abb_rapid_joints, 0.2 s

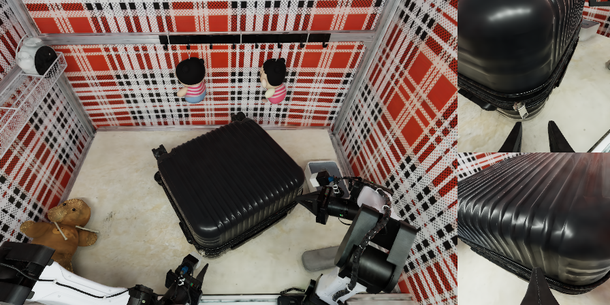R joints -32 90 54 -68 -70 -94, 275 -286 171, 43 84 -34, 84 -51 -19, 0. L joints -100 77 25 3 -61 -43, 97 16 120, 80 -46 -37, -51 -86 -4, 27. Camera -122 -67 885, 64 0 -77, -1 -100 -1
T_ROB_R: MoveAbsJ [-31.6,89.8,53.5,-68.0,-69.9,-93.8], vmax, fine, tool0;
T_ROB_R: g_MoveTo 0.0;
T_ROB_L: MoveAbsJ [-100.2,77.1,25.5,2.7,-61.3,-43.1], vmax, fine, tool0;
T_ROB_L: g_MoveTo 27.0;

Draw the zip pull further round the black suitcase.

T_ROB_R: MoveAbsJ [-33.2,88.6,51.9,-67.3,-69.8,-93.1], vmax, fine, tool0;
T_ROB_L: MoveAbsJ [-99.6,77.6,24.0,2.9,-63.9,-43.8], vmax, fine, tool0;
